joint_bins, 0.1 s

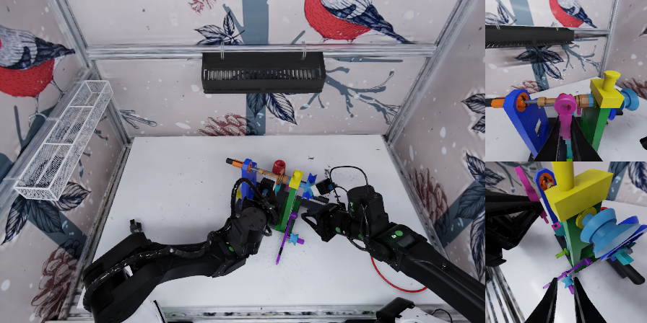R joints 28 57 38 -16 -16 3, 261 -112 190, 55 62 -56, 63 -75 -21, 23. L joints -56 89 41 43 -35 0, 321 -7 234, 93 -36 -6, -36 -93 -6, 14. Camera -126 71 876, 65 0 -76, -1 -100 0

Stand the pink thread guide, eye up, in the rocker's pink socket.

128 128 128 128 128 128 66 128 130 128 129 127 128 24
